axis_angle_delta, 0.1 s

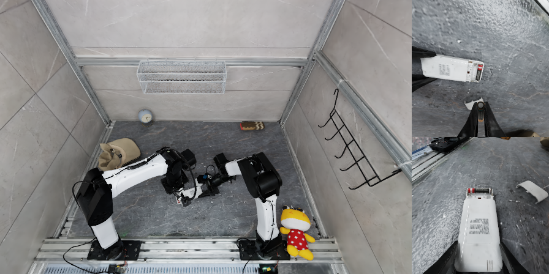R 254 -33 15, -29 81 -50, 94 35 2, 53. L 219 66 110, -3 5 -100, -53 85 5, 9. Camera -127 -60 893, 64 -1 -77, 0 -100 1

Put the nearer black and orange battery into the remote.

right position: -0.3 -0.6 -1.1; rotation: -0.98 0.14 -0.14 3.6; gripper: 4.1
left position: -0.5 -1.2 -1.7; rotation: -0.39 -0.18 -0.90 14.1; gripper: 0.3
